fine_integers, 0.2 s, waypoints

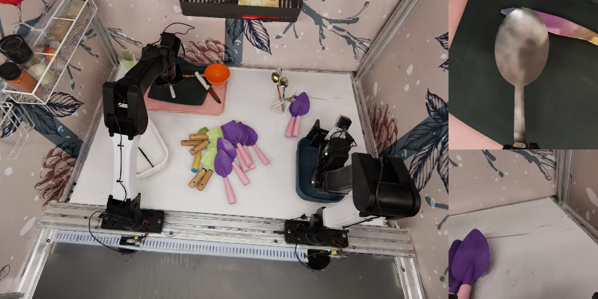R 356 -355 124, 95 -25 -18, -27 -96 -7, 88. L 545 264 91, 37 17 -91, 38 -93 -2, 9. Camera -131 -3 843, 45 2 -89, 7 -100 1
35561,-35501,12363,22970,-3834,19300,8780,54499,26448,9061,-29263,-5700,-6163,869

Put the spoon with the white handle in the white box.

35565,-35497,12366,22970,-3832,19303,8780,50755,26876,13486,-29176,-6102,-6297,0
